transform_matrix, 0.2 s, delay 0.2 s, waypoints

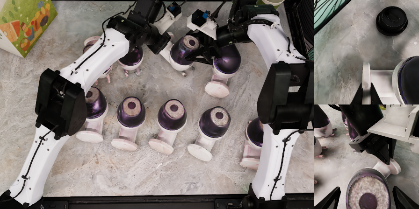R 470 -144 115, 6 82 -57, 99 -11 -4, 84. L 531 -68 70, 44 -46 -77, -77 -63 -6, 12. Camera -1 -21 828, 37 -3 -93, -1 -100 2
right matrix: 0.098 0.993 0.064 0.470 0.559 -0.108 0.822 -0.144 0.824 -0.044 -0.565 0.115; gripper: 0.084
left matrix: 0.456 -0.773 0.441 0.531 -0.620 -0.632 -0.465 -0.068 0.638 -0.061 -0.768 0.070; gripper: 0.012

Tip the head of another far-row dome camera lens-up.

right matrix: 0.088 0.993 0.076 0.471 0.560 -0.113 0.821 -0.145 0.824 -0.030 -0.566 0.118
left matrix: 0.455 -0.773 0.442 0.531 -0.624 -0.631 -0.461 -0.068 0.635 -0.066 -0.769 0.070; gripper: 0.000
